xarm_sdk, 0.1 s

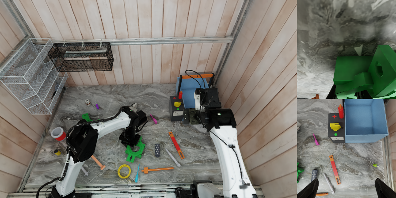R 291 -305 272, 57 0 -82, 0 -100 0, 93. L 255 27 26, -24 10 -97, -36 -93 0, 26. Camera -115 -96 903, 63 1 -78, -2 -100 -3
right.set_servo_cartesian([291.0, -305.3, 271.6, -180.0, -34.6, 0.2])
right.set_gripper_position(850)
left.set_servo_cartesian([254.6, 26.6, 25.8, -179.8, 15.1, -21.3])
left.set_gripper_position(241)

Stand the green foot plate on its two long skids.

right.set_servo_cartesian([290.8, -305.3, 271.4, -180.0, -34.6, 0.2])
right.set_gripper_position(485)
left.set_gripper_position(425)
